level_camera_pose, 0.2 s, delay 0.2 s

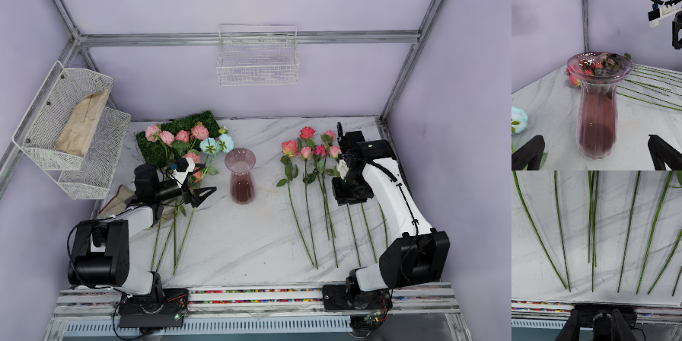R 254 798 428, -1 100 3, 100 1 5, 26. L -162 808 519, 89 14 44, 44 -1 -90, 93. Camera 994, -1 83 56, 100 1 0
R564699357499600503600501505026 L459702380589514544544499410093

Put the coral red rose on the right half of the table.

R564698356498600504600501504026 L459702380589514544544498410094
